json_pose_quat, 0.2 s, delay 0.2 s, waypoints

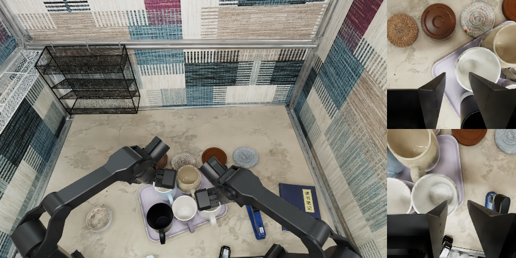R 212 -153 124, 30 5 -95, 20 -98 1, 31. L 282 85 133, 30 -5 -95, -20 -98 -1, 36. Camera -101 -60 883, 63 -1 -78, -4 -100 -2
{"right": {"position": [0.212, -0.153, 0.124], "rotation": [0.011, -0.983, -0.101, -0.154], "gripper": 0.031}, "left": {"position": [0.282, 0.085, 0.133], "rotation": [0.009, 0.983, -0.101, 0.153], "gripper": 0.036}}

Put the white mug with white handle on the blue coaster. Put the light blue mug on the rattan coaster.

{"right": {"position": [0.229, -0.150, 0.081], "rotation": [0.013, -0.983, -0.099, -0.155], "gripper": 0.032}, "left": {"position": [0.296, 0.081, 0.090], "rotation": [0.009, 0.983, -0.105, 0.153]}}
